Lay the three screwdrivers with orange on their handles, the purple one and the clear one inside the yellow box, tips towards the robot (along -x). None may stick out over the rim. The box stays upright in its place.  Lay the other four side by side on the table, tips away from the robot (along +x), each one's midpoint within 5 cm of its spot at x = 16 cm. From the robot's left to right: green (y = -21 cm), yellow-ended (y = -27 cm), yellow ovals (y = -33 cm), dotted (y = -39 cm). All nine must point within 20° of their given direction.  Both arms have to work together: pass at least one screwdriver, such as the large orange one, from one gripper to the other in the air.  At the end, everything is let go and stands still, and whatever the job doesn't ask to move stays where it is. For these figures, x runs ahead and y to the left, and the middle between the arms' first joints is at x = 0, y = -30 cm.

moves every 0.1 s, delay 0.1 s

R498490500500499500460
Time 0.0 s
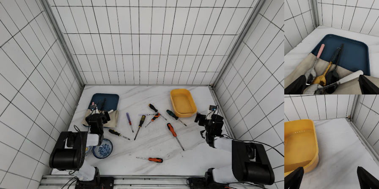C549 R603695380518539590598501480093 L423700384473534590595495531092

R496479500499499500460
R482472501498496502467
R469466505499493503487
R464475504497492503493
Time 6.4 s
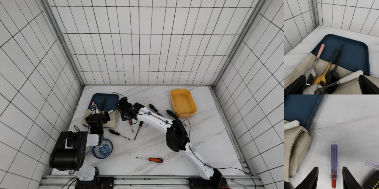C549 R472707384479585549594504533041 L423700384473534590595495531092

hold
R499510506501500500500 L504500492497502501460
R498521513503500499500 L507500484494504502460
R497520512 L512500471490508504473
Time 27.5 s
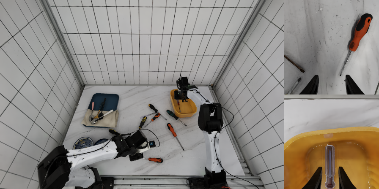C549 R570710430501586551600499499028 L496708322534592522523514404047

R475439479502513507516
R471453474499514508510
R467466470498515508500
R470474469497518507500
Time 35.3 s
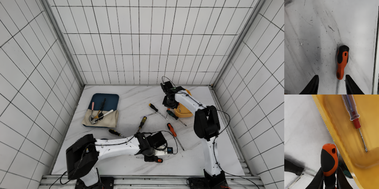C549 R550706403509594532594502466021 L517709317530595510497511401046

R516456528514478502490 L512503492497506503500
R517455528515478501490 L510503492497506503500
R516455527515479501490 L509503493497505503500
R515457526516481501490 L508503493497505503500
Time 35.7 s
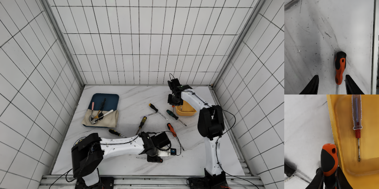C549 R557704408504593535599502484021 L521709316530595507493510401046

R511460524515483500490 L506503493497504503500
R507462521515485501490 L505503493497504502500
R503462519514486501490 L504503494498504502500
R501463517514489502490 L503503494498503502500
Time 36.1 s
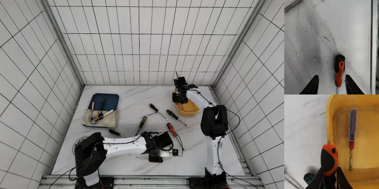C549 R563703412501592540600500497021 L522709316529596506491509401046

R500466516513491502490 L504503494498503502500
R499468515513493503490 L504503495498503502500
R499471514512494502490 L504503495498503502500
R500474514512494502490 L503503495498503502500
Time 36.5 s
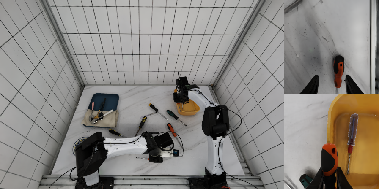C549 R564703414498591542600500505021 L523709315529596505490509401046

R500475514511496502490 L503503495498502502500
R500475513511497503490 L502503495498502502500
R498473512510498503490 L502503495498502502500
R497473511510498503490 L501502496
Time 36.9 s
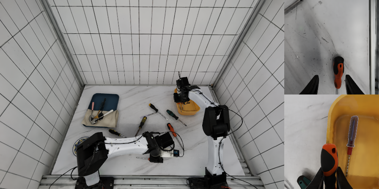C549 R565703414498590543600499507021 L524710315528596505489508401046

R498473511509498503490 L500502497
R498473511509498503490
R498473511509498503490
R498475509508499502490
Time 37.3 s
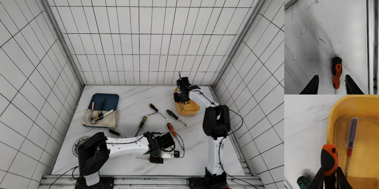C549 R565702415497589545600499508021 L524710314527596503487507401046

R496480505506499502490
R496489502
R497499499
R499505498
